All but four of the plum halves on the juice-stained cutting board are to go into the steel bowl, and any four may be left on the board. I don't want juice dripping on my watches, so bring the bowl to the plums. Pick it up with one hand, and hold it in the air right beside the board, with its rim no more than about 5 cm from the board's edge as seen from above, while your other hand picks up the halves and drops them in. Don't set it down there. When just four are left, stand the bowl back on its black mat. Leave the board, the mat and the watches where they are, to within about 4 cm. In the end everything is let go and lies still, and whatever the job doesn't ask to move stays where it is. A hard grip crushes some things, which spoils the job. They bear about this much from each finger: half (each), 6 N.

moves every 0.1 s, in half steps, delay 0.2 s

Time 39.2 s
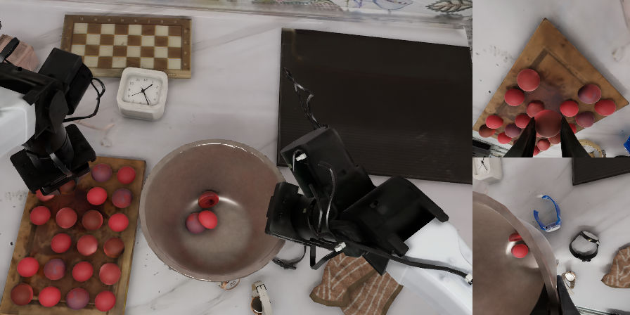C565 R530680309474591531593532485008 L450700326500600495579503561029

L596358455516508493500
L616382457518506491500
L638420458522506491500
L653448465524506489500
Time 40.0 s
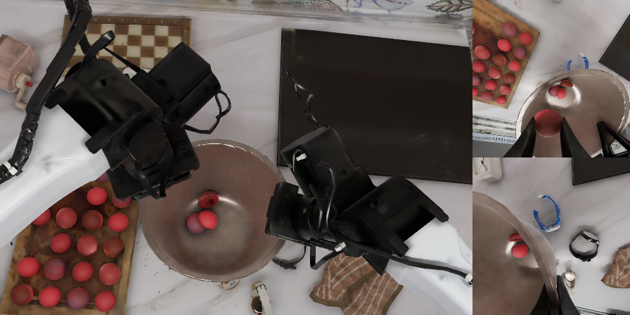C565 R530680309474591531593532485008 L493666314513598516590482540029

L529566511510496496500
L496552508504494502500
L498518508506496500500
L500502508506496500500
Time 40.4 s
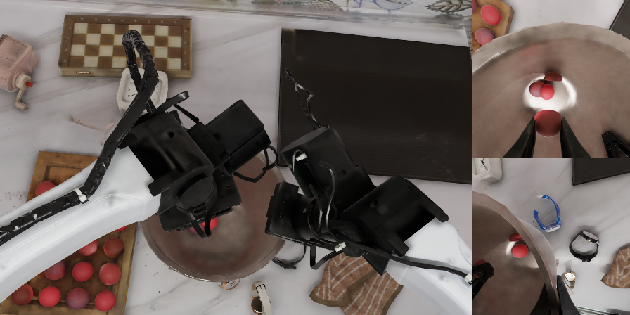C565 R530680309474591531593532485008 L504679311514598517591481536029

L502490510508496498500
L502488510508496498500
L502488508506496498500
L500488508506496498500
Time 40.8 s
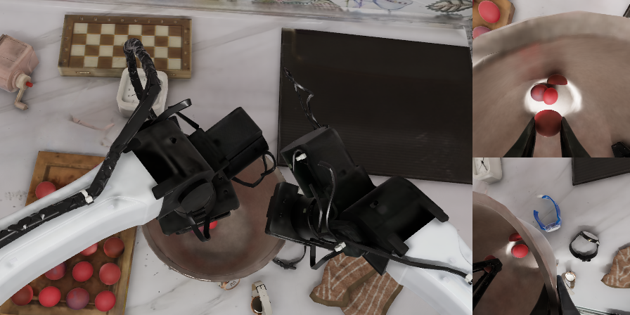C565 R530680309474591531593532485008 L503682311513598517591481536029

L500488506
L502490504
L502490502
L502490502
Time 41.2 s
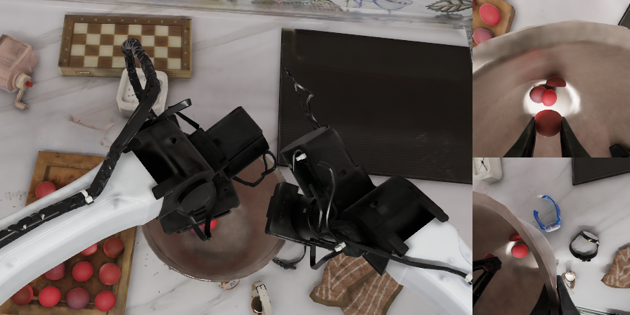C565 R530680309474591531593532485008 L503682311513597519591481537029

L500492500
L500492500
L502492500
L500492500
L500492500
L500494500
L502496500
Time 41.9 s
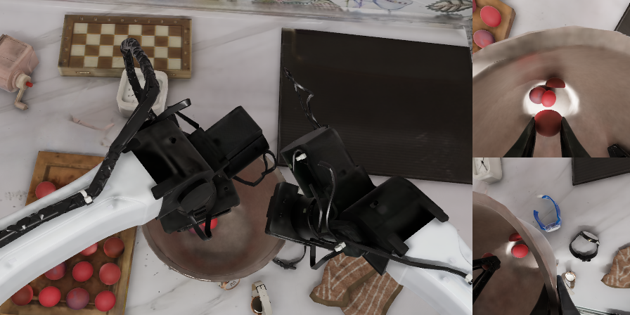C565 R530680309474591531593532485008 L503681312513597520590480538029

hold
hold
hold
L500500500500500500521
L500500500500500500521
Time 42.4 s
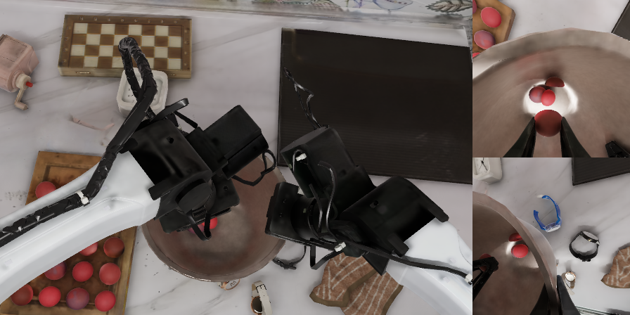C565 R530680309474591531593532485008 L503681312514597520590480538029

L502500500500500500513
hold
hold
hold
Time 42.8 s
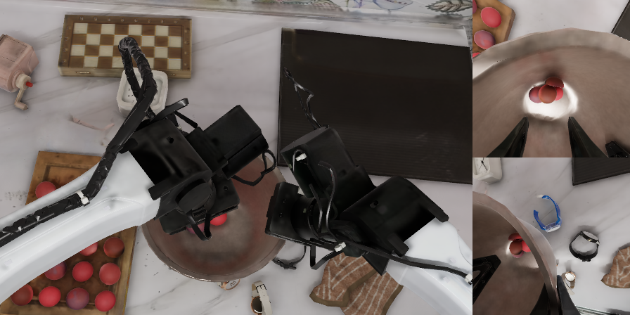C565 R530680309474591531593532485008 L503681312514597520590479538049

L484476491494502506500
L469450479489502513500
L434426491487506513500
L396426501483510513500
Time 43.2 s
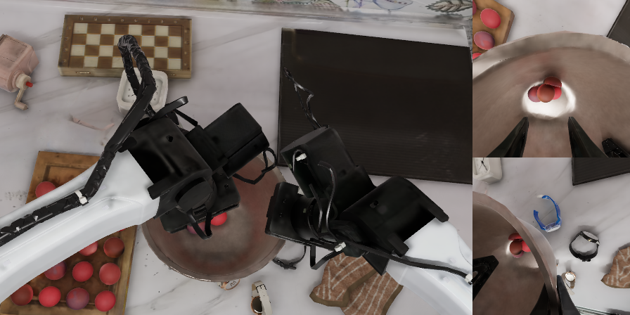C565 R530680309474591531593532485008 L504678312514597521590479537049

L351460519481508513500
L329478530480508511500
L325506528480508509500
L329530526478510511500
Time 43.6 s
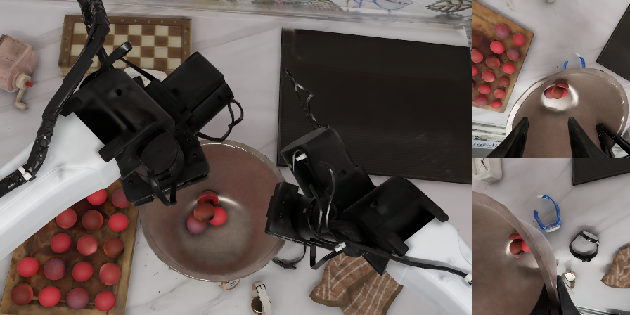C565 R530680309474591531593532485008 L493667316512598518591481538049

L345572531480510511500
L364598540486508507500
L381628532486508507500
L395642529486506505500
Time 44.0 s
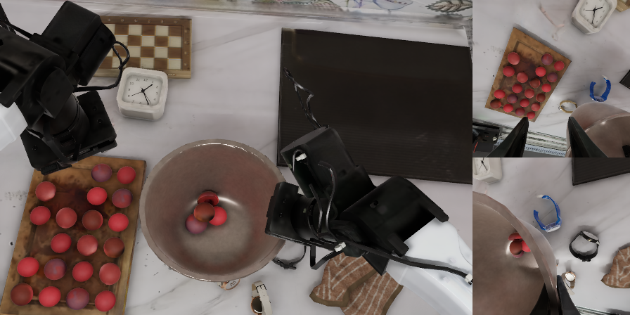C565 R530680309474591531593532485008 L460669325506599511589490544049

L425634532492504502500
L446628539498502500500
L471610515492502500500
L483590489486500501500
